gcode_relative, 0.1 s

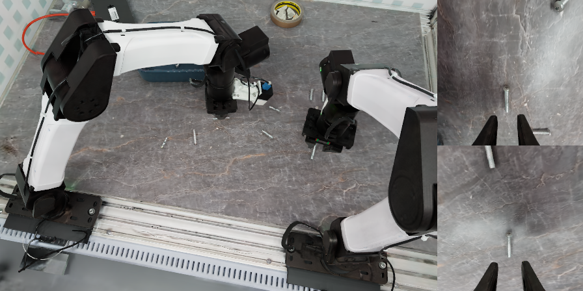R 237 -251 45, -1 0 -100, -15 -99 0, 25. L 288 -13 43, 0 1 -100, -97 -24 0, 24. Camera -112 -89 728, 41 8 -91, 18 -98 -1

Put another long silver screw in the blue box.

T1 G91 G1 X0.7 Y0.0 Z-7.6 A0.0 B0.2 C0.2 S25.6
T2 G91 G1 X1.2 Y-0.2 Z-6.2 A-0.1 B0.0 C0.2 S24.3
